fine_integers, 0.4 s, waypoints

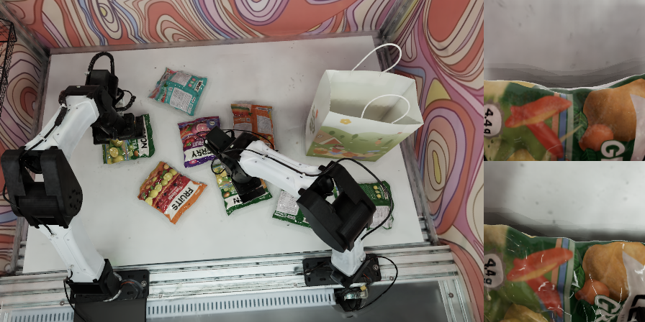R 256 -59 22, 0 -1 -100, -92 -40 1, 93. L 410 278 32, 2 0 -100, 9 -100 0, 93. Camera 31 -43 890, 31 -2 -95, -7 -100 0
25609,-5858,2230,26169,-17174,51,9303,40975,27755,3157,-31380,-1444,-277,9316

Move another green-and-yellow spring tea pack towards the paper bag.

25535,-5773,1943,26231,-17188,-130,9352,40526,27676,1945,-31381,-1444,168,9386
